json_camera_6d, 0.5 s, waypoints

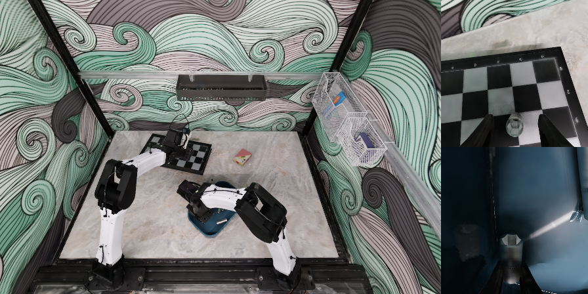R -92 298 918, -13 54 83, 76 59 -26, 18. L -169 21 1065, 24 -2 97, 93 29 -23, 49. Camera 909, 1 -65 -76
{"right": {"position": [-0.092, 0.298, 0.918], "rotation": [0.631, -0.599, 0.493, 0.764, 0.590, -0.261], "gripper": 0.018}, "left": {"position": [-0.169, 0.021, 1.065], "rotation": [0.273, -0.958, -0.086, 0.931, 0.286, -0.227], "gripper": 0.049}}

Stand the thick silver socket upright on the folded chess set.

{"right": {"position": [-0.082, 0.265, 0.878], "rotation": [0.549, -0.655, 0.519, 0.818, 0.549, -0.172], "gripper": 0.000}, "left": {"position": [-0.173, 0.011, 1.018], "rotation": [0.262, -0.960, -0.100, 0.918, 0.280, -0.281], "gripper": 0.050}}
